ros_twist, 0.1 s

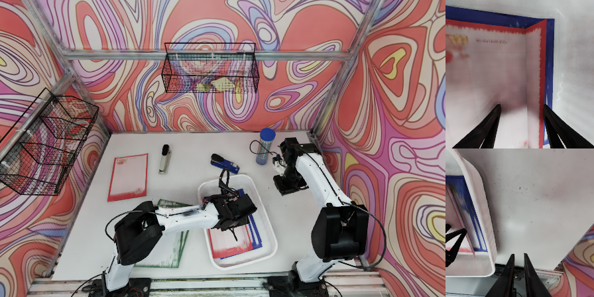R 293 -287 139, -1 -1 -100, 25 -97 0, 17. L 234 -102 35, 33 -23 -92, 16 -94 29, 64. Camera -99 -41 883, 64 -1 -77, -1 -100 0

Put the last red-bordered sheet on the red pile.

right_twist: {linear: {x: 0.000, y: 0.000, z: 0.000}, angular: {x: 0.00, y: 0.00, z: 0.00}}
right_gripper: {position: 0.016}
left_twist: {linear: {x: 0.002, y: 0.002, z: -0.006}, angular: {x: 0.00, y: 0.00, z: 0.00}}
left_gripper: {position: 0.057}
